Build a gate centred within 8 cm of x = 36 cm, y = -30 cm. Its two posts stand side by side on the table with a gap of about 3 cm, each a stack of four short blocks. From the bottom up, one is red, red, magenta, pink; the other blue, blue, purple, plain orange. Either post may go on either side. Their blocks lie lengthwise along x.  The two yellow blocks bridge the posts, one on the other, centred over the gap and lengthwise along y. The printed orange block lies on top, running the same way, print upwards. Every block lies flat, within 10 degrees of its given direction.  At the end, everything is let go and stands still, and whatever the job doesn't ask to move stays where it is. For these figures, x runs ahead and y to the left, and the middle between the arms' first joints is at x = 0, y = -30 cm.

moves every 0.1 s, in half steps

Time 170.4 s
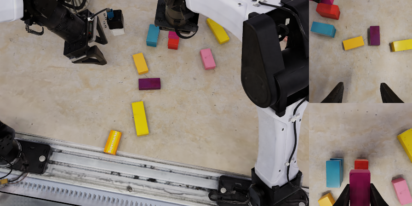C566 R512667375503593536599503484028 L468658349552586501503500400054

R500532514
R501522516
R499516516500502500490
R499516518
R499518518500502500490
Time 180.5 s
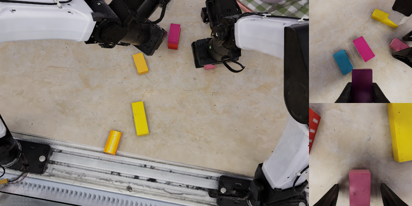C566 R536682361493594533598500520064 L500661363542579545575498434028

L482506570494432501490
L480510569494432503490
L477516565494432503490
L473520564495432505490
L468532550495448507490
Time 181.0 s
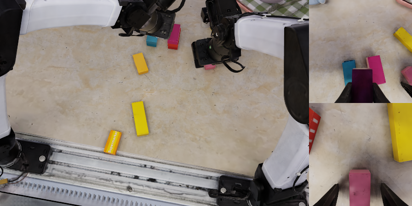C566 R536682361493594533598500520064 L502662374525581553593494465028

L466540537497462509490
L463542523498476511490
L471534519500482510490
L477524518502486510490
L481518520503488508490
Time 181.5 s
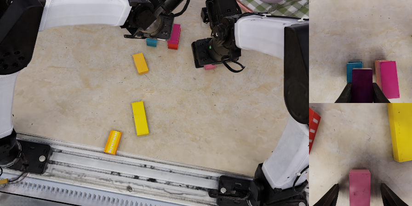C566 R536682361493594533598500520064 L500669377516584551597495478028

L481516518503490508490
L481518518504492509490
L481520518504492509490
L481518518504492509490
L481510518505492507490
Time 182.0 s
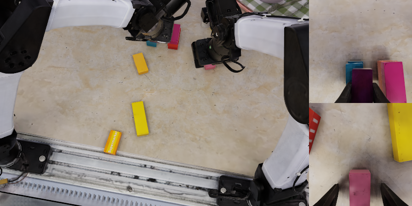C566 R536682361493594533598500520064 L500673377514585550598497478028

L481504518505492507490
L483500517505492505490
L483500517507492505490
L481502518505492505490
L482502515505494505490
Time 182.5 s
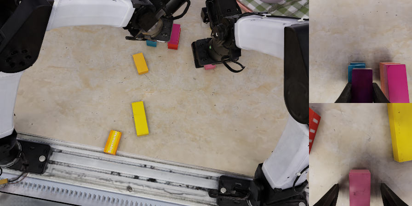C566 R536682361493594533598500520064 L499673378512585551598498480028

L488502510503496504490
L495502505
hold
hold
hold
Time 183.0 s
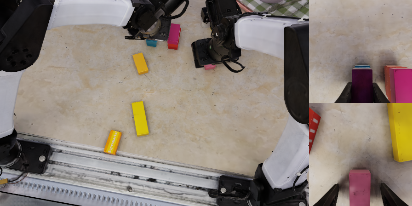C566 R536682361493594533598500520064 L498673380510584553598500482028

hold
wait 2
L502500498500500500524
L502500498500500500524
L502500498500500500517
hold
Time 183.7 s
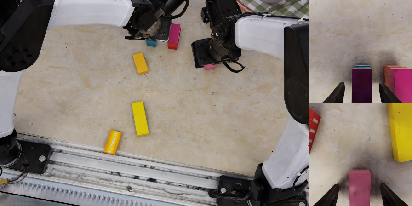C566 R536682361493594533598500520064 L498673380510584553598500482050

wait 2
L502484500502500498500
L500472500503500495500
L500430500510500488500
L502388500515500481500
L492388477507486482515
L477410453496474489515
L465464429483464495508
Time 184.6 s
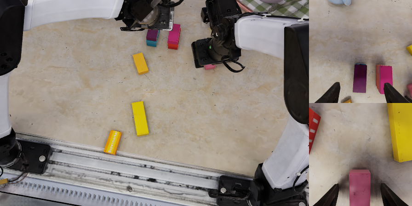C566 R536682361493594533598500520064 L497660378512582556599493489065

L458506412474458501500
L459514430478466502500
L455520433480464500500
L454526433479460496500
L460522444483466497500
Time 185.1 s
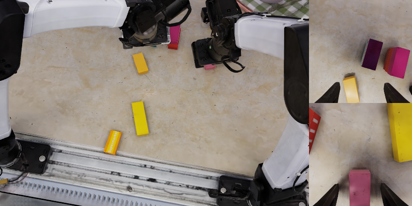C566 R536682361493594533598500520064 L492666365500589546599494512065

L467528443481468493500
L474532448482470491500
L474538448482472491500
L483538460485480497500
L491534473488490500500
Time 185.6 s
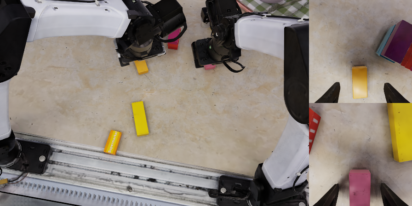C566 R536682361493594533598500520064 L488672359495592538596493528065

L495534483489496504500
L495540483489498506500
L495534485491500506500
L498524486492500503500
L500520488492500503500
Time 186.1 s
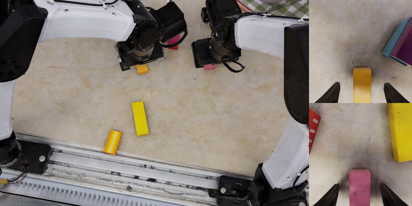C566 R536682361493594533598500520064 L487677358492593536595496531065

L500522488492500503500
L498526488491502506500
L498524488493502505500
L500516488492502503500
L498508488494502501500
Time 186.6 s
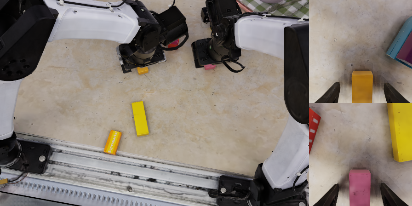C566 R536682361493594533598500520064 L487681358490593534595499531065

L500504488
L498504488
L498504488
L498504488
L498502488
L496502491
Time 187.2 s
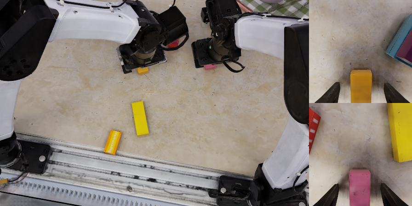C566 R536682361493594533598500520064 L488681358491594533595498531065

L495502493
L493502495
L493502495
L493500497
L496498499
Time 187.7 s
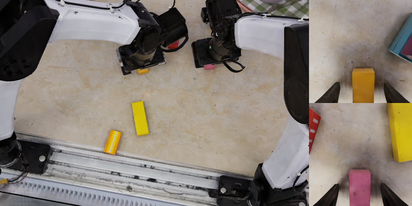C566 R536682361493594533598500520064 L487682357491594532595499530065

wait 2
L500496502
L500496502
L502496502
hold
L500496502
L502496502
L502496502
L502496502
hold
L502496502
L502496502500500500460
L502496502500500500460
L502496502502500500470
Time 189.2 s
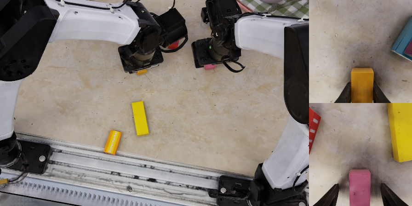C566 R536682361493594533598500520064 L487682356490594531595500530028

L503498504502500500489
L505496503502500498490
L505496503502500498490
L503498504
L503498504
L503498504
L503482504503500495490
L502466502505500493490
L502434502510500486490
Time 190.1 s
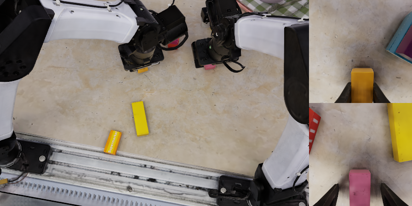C566 R536682361493594533598500520064 L488678357493594533595497530028

L500412500513500481490
L500408512508514490490
L502418524504528501490
L510448547500540512490
L516468564499546516490
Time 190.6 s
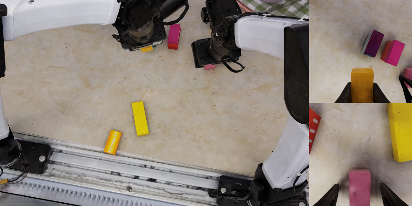C566 R536682361493594533598500520064 L492657362506591541597486518028

L510494555495538517490
L512524557491542520490
L518544556490544522490
L519544551491540518490
L516554546492536514490
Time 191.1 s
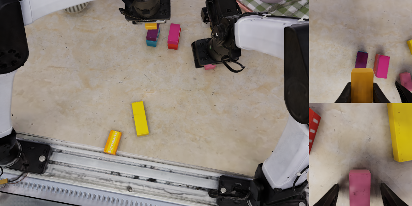C566 R536682361493594533598500520064 L496655375509591540600492496028

L512562532492530512490
L514566530492526510490
L515558526493520507490
L511554518493514505490
L508550513492508503490
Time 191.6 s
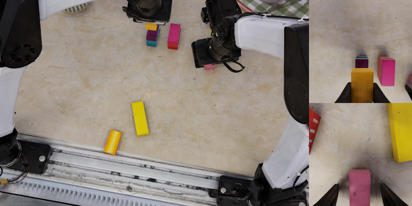C566 R536682361493594533598500520064 L497661378508593537599498483028

L508550511492504503490
L506552509492502503490
L504552509492502503490
L501552508492500503490
L501552508492500503490
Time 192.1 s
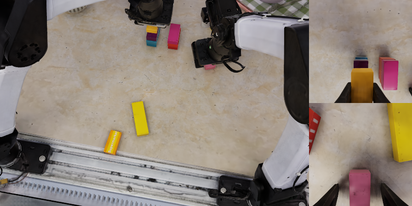C566 R536682361493594533598500520064 L498664378507593535598499482028

L501548508494500503490
L501542508494500503490
L501536508
L501536508
L501536508
L499536508
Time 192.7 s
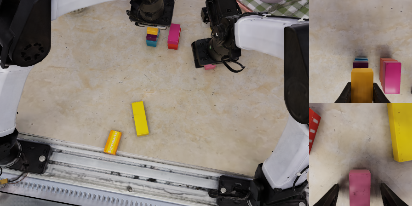C566 R536682361493594533598500520064 L498666379506594535598500482028

L499530506
L499518504
L502504502
hold
hold
